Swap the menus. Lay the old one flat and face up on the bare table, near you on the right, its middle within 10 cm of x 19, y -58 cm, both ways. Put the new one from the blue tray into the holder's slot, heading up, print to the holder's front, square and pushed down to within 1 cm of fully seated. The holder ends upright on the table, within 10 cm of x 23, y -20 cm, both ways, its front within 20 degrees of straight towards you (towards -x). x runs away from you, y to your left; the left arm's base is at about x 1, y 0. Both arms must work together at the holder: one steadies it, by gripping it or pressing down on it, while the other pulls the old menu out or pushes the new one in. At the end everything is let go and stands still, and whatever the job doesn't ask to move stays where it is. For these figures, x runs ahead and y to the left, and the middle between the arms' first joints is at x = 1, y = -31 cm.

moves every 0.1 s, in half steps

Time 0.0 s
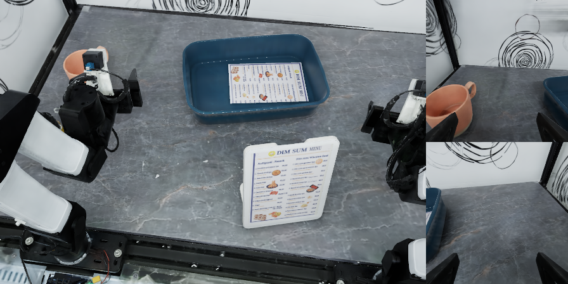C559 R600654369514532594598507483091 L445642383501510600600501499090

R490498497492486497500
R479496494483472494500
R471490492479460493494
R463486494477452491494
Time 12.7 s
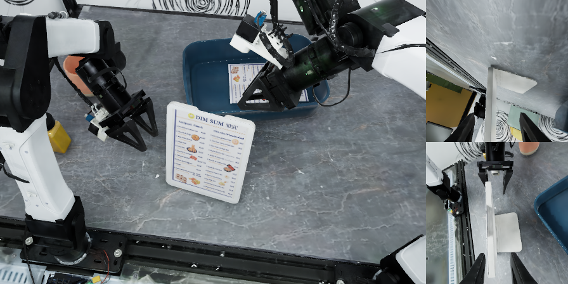C559 R513618343427568501533534588031 L467657345555570454532533589051

R502494498
hold
hold
hold
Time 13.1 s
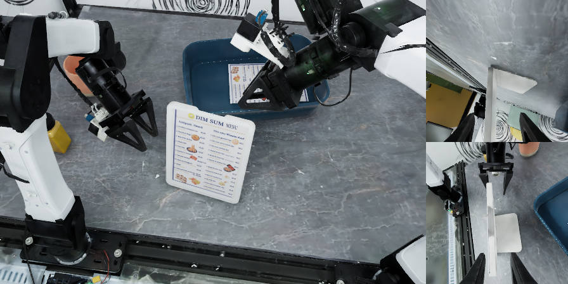C559 R513617342427568502533533588031 L467657345555570454532533589051

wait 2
L503502508502496500500
L506504515504494500500
L521504504504492500500
L535504488504490500500
L545502472502490500492
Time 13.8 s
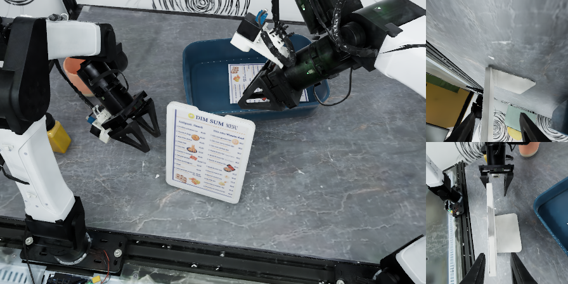C559 R513617342427568502533533588031 L469658344555571456529533590049

L552498467502490498492
L538498483504492498500
L533502488502492498500
L529502488502494498500
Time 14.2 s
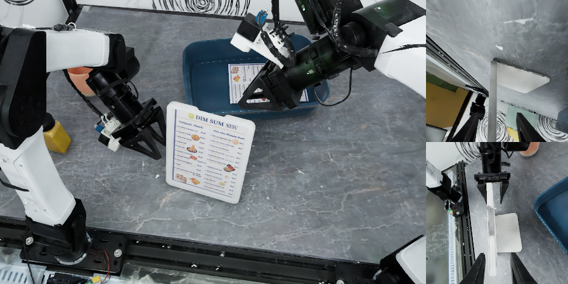C559 R513617342427568502533533588031 L474658339556571457528533590043

L528502482
L528500484
L527502491
L524504495
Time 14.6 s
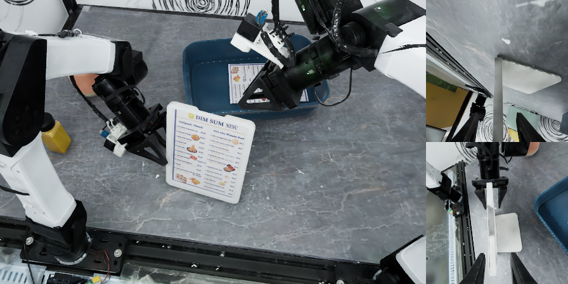C559 R513617342427568502533533588031 L478658336556571457527533590043

L522504495502498498492
L521502493502498498492
L519502494502500498495
L515500494502500498489
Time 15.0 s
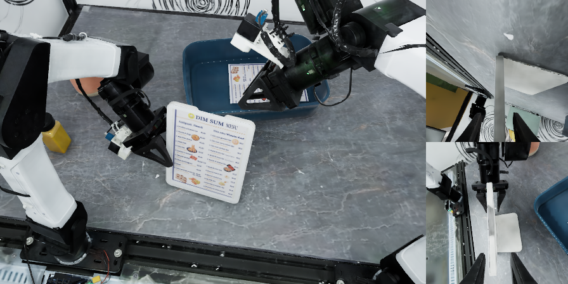C559 R513617342427568502533533588031 L480659335556571457528534590033

L512500497502498498489
L508500499502498498481
L506498499502498498487
L506498499502500498482
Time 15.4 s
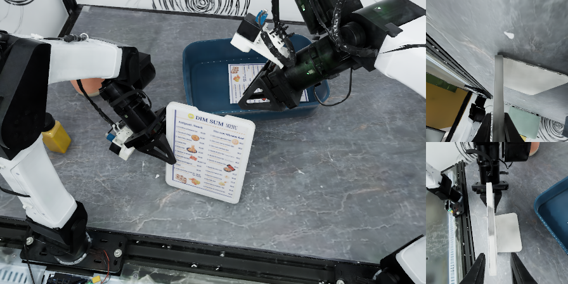C559 R513617342427568502533533588031 L480659335556571457527534590013

L506498499502500498487
L504498500502500498488
L504498498500500498488
hold
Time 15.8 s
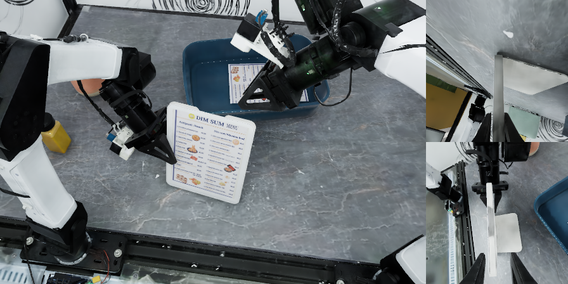C559 R513617342427568502533533588031 L481659335556571457527533590013

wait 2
R497498508502502500500 L502500500
R496496517504506501500 L502502500
R465502514502504502500 L502504500
R438512508502500502500 L502504500
R438514506 L502506500
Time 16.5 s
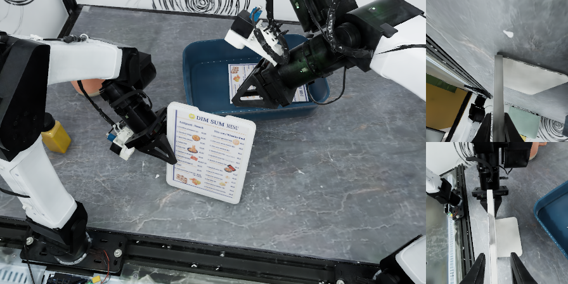C559 R509617342426567503533533589031 L481659335556571457527533590013

R426520505502494500500 L502506500
R423522510502494500500 L502506500
R433516512 L502506500
R446528505 L502506500
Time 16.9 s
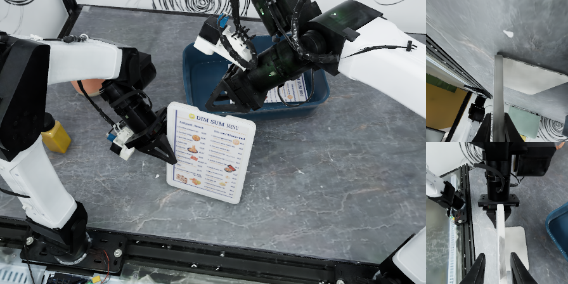C559 R498619342426567499529533590031 L481659335556571457527533590013

R464538502502500500500 L502506500
R476546499500500498500 L500504500
R483562492 L500504500
R491560489495502495500 L500504500
